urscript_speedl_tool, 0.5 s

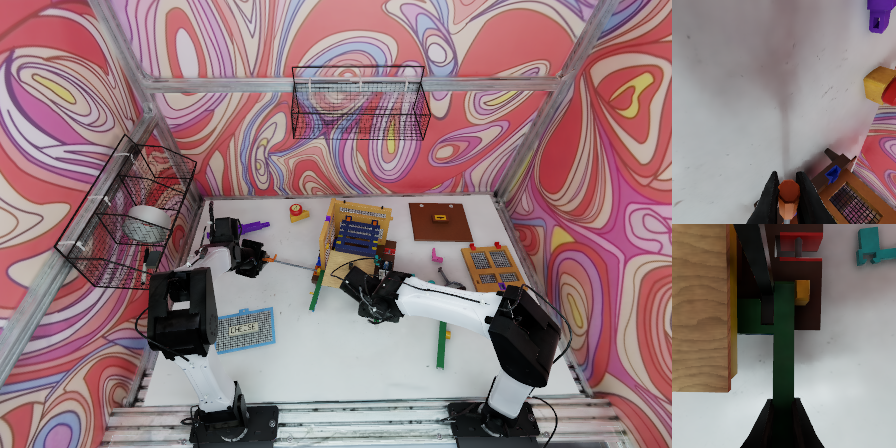R 110 827 380, 7 92 38, 98 1 -21, 14. L -222 837 545, 35 80 48, 21 -57 80, 11. Camera 905, 0 77 63, 100 1 0

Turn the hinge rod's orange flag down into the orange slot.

speedl(in_tool([0.000, 0.000, 0.000, 0.00, 0.00, 0.01]), a=5) # right
rq_move(255) # right
speedl(in_tool([0.000, 0.000, -0.001, 0.00, 0.00, 0.00]), a=5) # left
rq_move(255) # left
